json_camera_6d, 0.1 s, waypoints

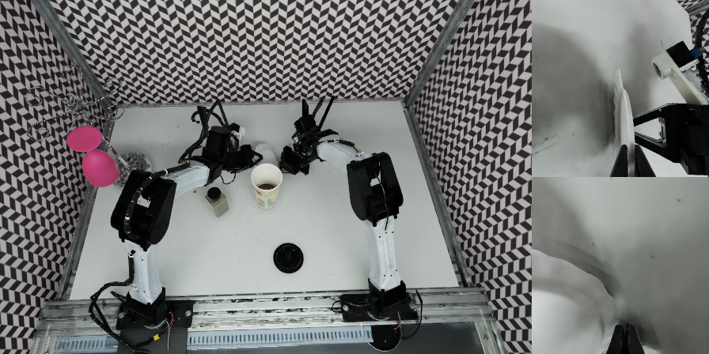R 52 -26 1057, -55 33 77, 82 38 42, 0. L -23 -62 1005, 73 -11 68, 64 -26 -73, 5. Camera 927, 0 -48 -88
{"right": {"position": [0.052, -0.026, 1.057], "rotation": [0.155, -0.861, 0.484, 0.821, 0.384, 0.422], "gripper": 0.000}, "left": {"position": [-0.023, -0.062, 1.005], "rotation": [-0.255, -0.960, 0.116, 0.637, -0.257, -0.727], "gripper": 0.005}}

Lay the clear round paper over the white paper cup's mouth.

{"right": {"position": [0.056, -0.025, 1.058], "rotation": [0.155, -0.855, 0.495, 0.827, 0.386, 0.408], "gripper": 0.000}, "left": {"position": [-0.027, -0.061, 1.005], "rotation": [-0.261, -0.958, 0.122, 0.655, -0.268, -0.707], "gripper": 0.000}}
